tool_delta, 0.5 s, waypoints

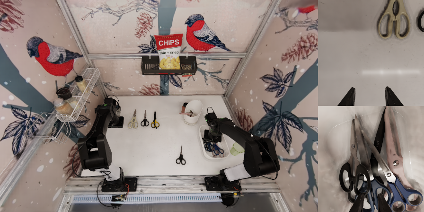R 348 824 399, 11 99 9, 96 -9 -28, 17. L -274 746 465, 0 98 20, 100 0 0, 38. Camera 883, 0 76 65, 100 0 0

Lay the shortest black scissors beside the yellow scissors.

R502497526502502500499 L500500500500500500501
